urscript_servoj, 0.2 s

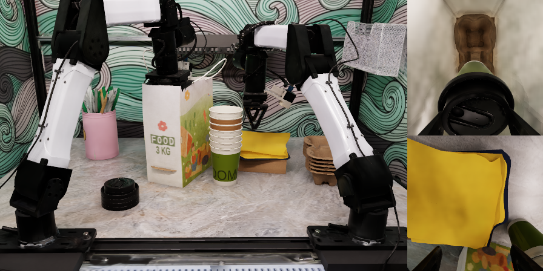R joints 19 136 136 -89 1 114, 433 -154 146, 4 -1 -100, -100 8 -4, 79. L joints -33 117 121 -83 -2 -6, 356 79 211, 17 -7 -98, -44 -90 -1, 71. Camera -586 6 403, 96 -1 -28, -1 -100 0
servoj([0.3396, 2.3664, 2.3800, -1.5564, 0.0218, 1.9937]) # right
rq_move(39) # right
servoj([-0.5691, 2.0347, 2.1050, -1.4559, -0.0340, -0.1132]) # left
rq_move(63) # left

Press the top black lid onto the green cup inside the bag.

rq_move(38) # right
servoj([-0.5645, 2.1024, 2.1477, -1.5225, -0.0177, -0.1103]) # left
rq_move(71) # left
